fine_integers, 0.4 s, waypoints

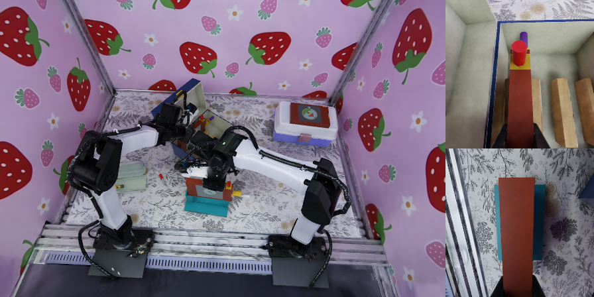R 156 4 169, 2 22 -98, 99 -11 -1, 20. L 430 107 106, 60 -39 -70, -57 -82 -3, 20. Camera -194 -42 911, 56 1 -83, 4 -100 1
15559,381,16946,-22203,-19877,-2357,1992,43042,10740,10573,25940,-8322,11054,1995

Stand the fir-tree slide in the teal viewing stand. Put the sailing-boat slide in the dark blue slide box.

15724,1019,14170,-22101,-19821,-2793,0,43008,10842,10395,25976,-8371,10973,0
